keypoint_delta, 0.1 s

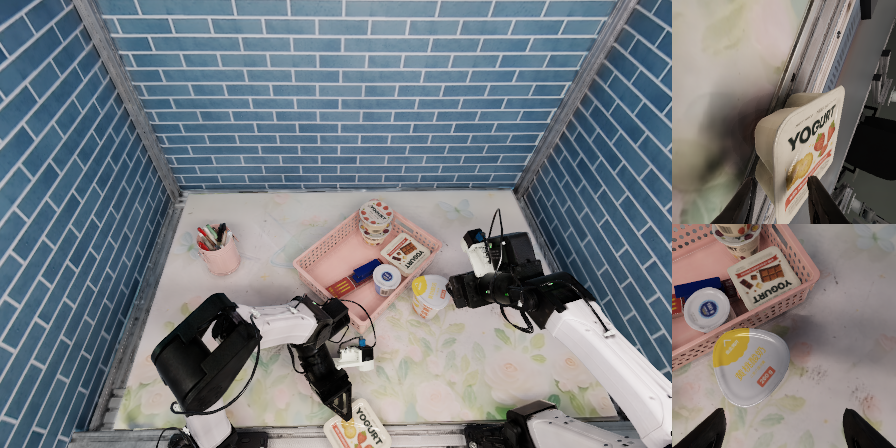R 298 692 408, -15 82 55, 96 -1 27, 79. L 23 823 182, 43 65 -62, 36 -76 -54, 39. Camera 874, 1 77 64, 100 -1 0

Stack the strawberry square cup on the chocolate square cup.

R500500500504500501496500499 L500500500486529521514470479
